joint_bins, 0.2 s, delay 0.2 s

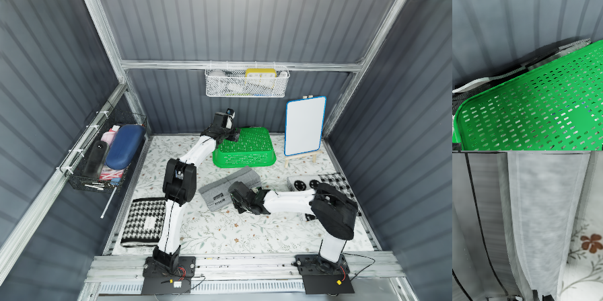R joints 57 106 59 -8 17 114, 275 37 41, 53 30 -79, -71 -35 -61, 9. L joints -23 128 115 -18 2 2, 592 52 192, 77 -36 -53, -42 -91 0, 90. Camera -131 90 864, 65 -1 -76, -1 -100 1

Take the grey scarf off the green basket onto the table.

129 120 128 124 132 127 0 128 128 128 128 128 128 255
